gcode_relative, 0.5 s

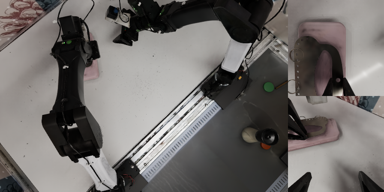R 432 -106 73, 58 55 -60, 68 -73 -2, 83. L 451 33 53, 30 -19 -94, -53 -84 -1, 18. Camera 86 73 770, 11 -11 -99, -69 -73 0

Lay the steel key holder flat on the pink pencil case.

T2 G91 G1 X0.2 Y-0.3 Z0.1 A0.0 B-0.1 C-0.1 S33.6
